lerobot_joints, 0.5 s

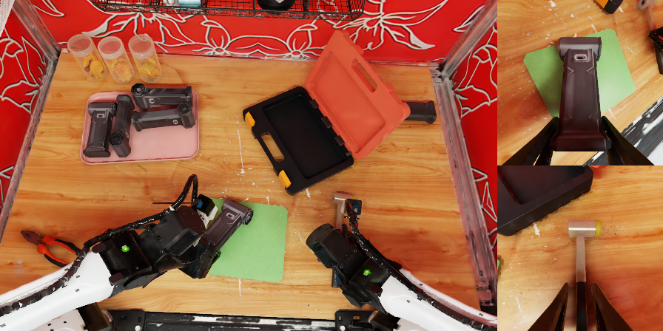R joints 46 60 17 -22 33 47, 201 -227 22, 62 -13 -77, -17 -98 2, 34. L joints -53 67 36 -31 2 -26, 156 78 72, 25 -42 -87, -50 -83 25, 62. Camera -2 -4 852, 41 -1 -91, 0 -100 2
{"right_j1.pos": 45.6, "right_j2.pos": 60.0, "right_j3.pos": 16.7, "right_j4.pos": -21.7, "right_j5.pos": 32.9, "right_j6.pos": 47.1, "right_grip.pos": 36, "left_j1.pos": -53.4, "left_j2.pos": 66.7, "left_j3.pos": 36.2, "left_j4.pos": -30.9, "left_j5.pos": 2.0, "left_j6.pos": -26.0, "left_grip.pos": 65}

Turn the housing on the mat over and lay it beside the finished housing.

{"right_j1.pos": 50.3, "right_j2.pos": 50.8, "right_j3.pos": 22.2, "right_j4.pos": -32.9, "right_j5.pos": 34.6, "right_j6.pos": 41.1, "right_grip.pos": 59, "left_j1.pos": -39.8, "left_j2.pos": 84.5, "left_j3.pos": 63.8, "left_j4.pos": -46.4, "left_j5.pos": 32.5, "left_j6.pos": -49.0, "left_grip.pos": 23}
